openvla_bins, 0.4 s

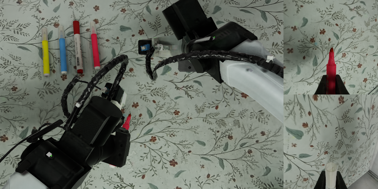R 110 -116 712, 2 -23 97, 0 -97 -23, 14. L -45 90 661, 36 -5 93, 91 21 -35, 14. Camera 750, 0 -26 -97

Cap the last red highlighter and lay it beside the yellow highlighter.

107 136 121 153 110 81 0 118 117 126 121 143 130 0
